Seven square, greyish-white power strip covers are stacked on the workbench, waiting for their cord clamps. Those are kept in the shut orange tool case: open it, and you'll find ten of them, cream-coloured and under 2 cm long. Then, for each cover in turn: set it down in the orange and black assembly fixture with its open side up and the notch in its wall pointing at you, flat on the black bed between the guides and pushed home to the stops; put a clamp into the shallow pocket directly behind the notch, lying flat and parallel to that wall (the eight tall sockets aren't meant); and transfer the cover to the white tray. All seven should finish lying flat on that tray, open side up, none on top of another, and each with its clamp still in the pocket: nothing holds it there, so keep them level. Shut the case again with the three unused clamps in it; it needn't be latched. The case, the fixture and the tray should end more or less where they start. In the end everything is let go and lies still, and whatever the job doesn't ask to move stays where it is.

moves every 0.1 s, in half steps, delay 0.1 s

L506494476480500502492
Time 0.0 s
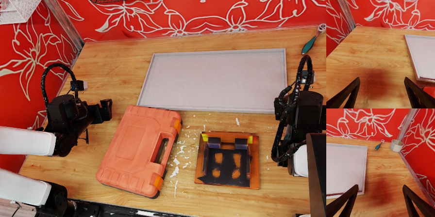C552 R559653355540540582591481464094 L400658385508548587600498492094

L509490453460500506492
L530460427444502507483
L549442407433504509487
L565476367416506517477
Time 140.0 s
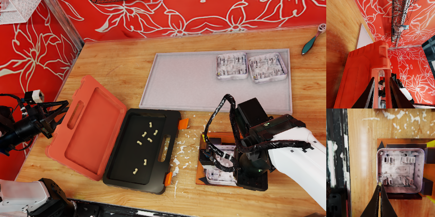C552 R506662309466594506518500598005 L398627359583513554518402495031

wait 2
R502504498
R502506498
R502508498
R502510500
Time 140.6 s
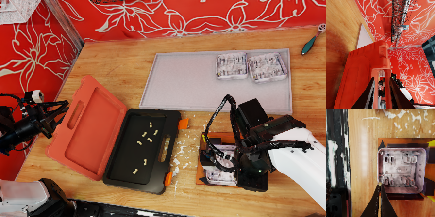C552 R506663308466594506518500598005 L398627359583513554518402495031

R500508502
R499508506
R498504509
R498504509
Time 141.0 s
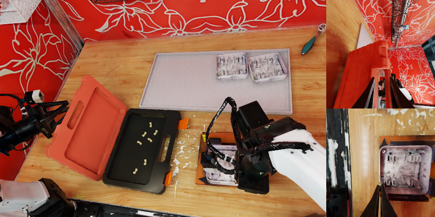C552 R507664307467594505518501598005 L398627359583513554518402495031

R498502509
R497502507
R497502507
R499502506
R499502506
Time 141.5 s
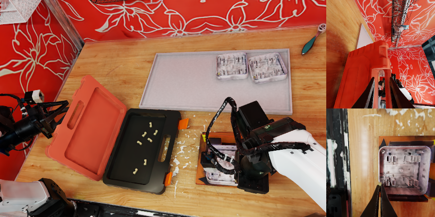C552 R506664307467594505518501598005 L398627359583513554518402495031

R499502504
hold
hold
hold
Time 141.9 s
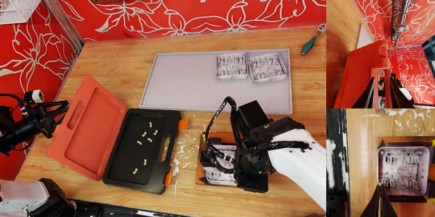C552 R506664308466594506518500598005 L398627359583513554518402495031

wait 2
R502500500500500498514
R502500500500500498508
R502502498500500498505
R503502495
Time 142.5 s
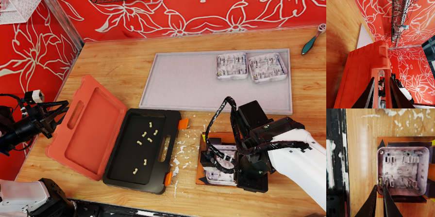C552 R506664308466594506518500598014 L398627359583513554518402495031

R504498499
R503494504502504498500
R489494504502504498509
R473492505502506498509
R464492501502502500512
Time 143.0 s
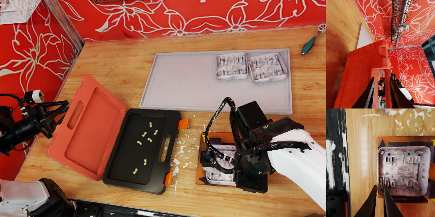C552 R505665308467594505518501598018 L398627359583513554518402495031

R462492503502500500507
R475490509
R484490513504504501500
R493488518506504501500
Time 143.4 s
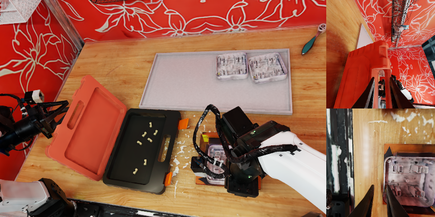C552 R501665305467595503516503599027 L398627359583513554518402495031

R493488518506504501500
R495488515506502501500
R495488515506502501500
R494490513
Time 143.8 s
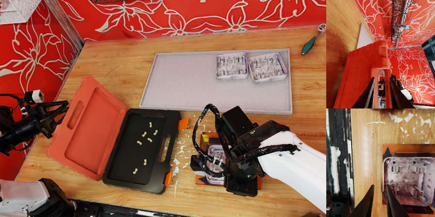C552 R501665306467594504518502598027 L398627359583513554518402495031

R496494509
R499496504
hold
hold
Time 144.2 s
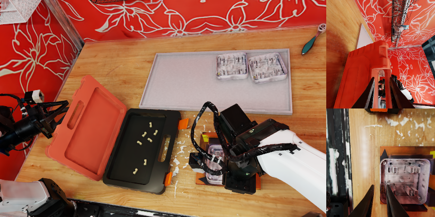C552 R500664308467594506518500598027 L398627359583513554518402495031

hold
R484492503507494525500
R467486507512488549500
R466488503515488566500
R469494496514486573500
R474502493512488563500
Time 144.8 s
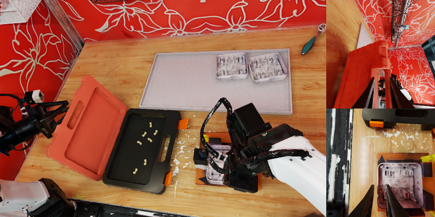C552 R498663309450586511519498598027 L398627359583513554518402495031

R476502494512490553500
R480512492507492533500
R487524486500494518500
R491520485498494511500
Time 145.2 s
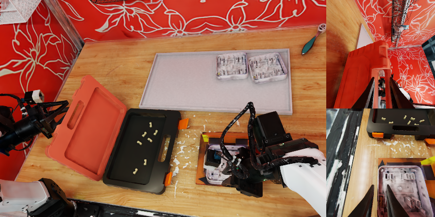C552 R497665309434574513518499598027 L398627359583513554518402495031

R494512489500496508500
R494504489500496508500
R496506489497498507500
R495506485497498507500
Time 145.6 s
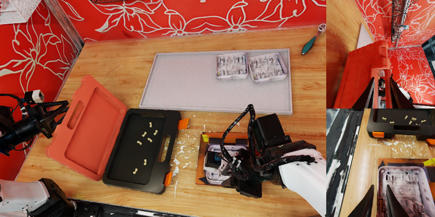C552 R497666309433573513518498598027 L398627359583513554518402495031

R497506484495498505500
R497506486497498505500
R497502495
R499502494
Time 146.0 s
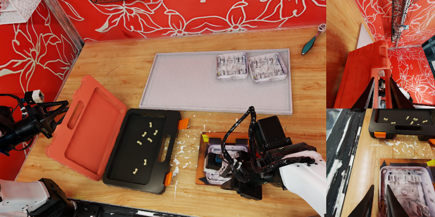C552 R496667308431572512517499599027 L398627359583513554518402495031

hold
hold
hold
hold
